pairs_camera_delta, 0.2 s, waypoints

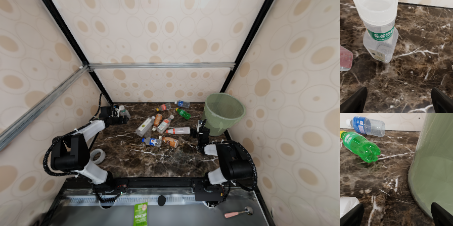R 236 130 843, 11 -37 92, 99 1 -11, 95. L -393 53 847, 12 -2 99, 99 -4 -12, 89. Camera 799, 1 -64 -77

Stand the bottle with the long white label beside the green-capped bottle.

R: position x=+0 y=+0 z=+0 rotation rx=+0.0 ry=+0.0 rz=+0.0 | L: position x=+32 y=+12 z=-12 rotation rx=-11.1 ry=+0.5 rz=+5.5 grip=+1
